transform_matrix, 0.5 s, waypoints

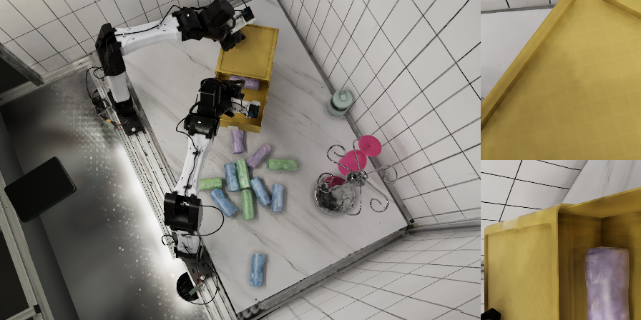R 392 82 264, 80 33 -50, -34 -45 -83, 47. L 486 264 236, 69 -5 -73, -8 -100 0, 0. Camera 163 -364 1391, 10 20 -97, 89 -45 0
right matrix: 0.501 -0.337 0.797 0.392 -0.831 -0.446 0.333 0.082 0.243 -0.829 -0.503 0.264; gripper: 0.047
left matrix: 0.724 -0.080 0.685 0.486 -0.061 -0.997 -0.052 0.264 0.687 -0.005 -0.726 0.236; gripper: 0.000

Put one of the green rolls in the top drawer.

right matrix: 0.737 0.137 0.662 0.230 -0.191 -0.897 0.398 0.053 0.649 -0.420 -0.635 0.281; gripper: 0.062
left matrix: 0.747 -0.077 0.660 0.483 -0.062 -0.997 -0.047 0.265 0.662 -0.006 -0.750 0.227
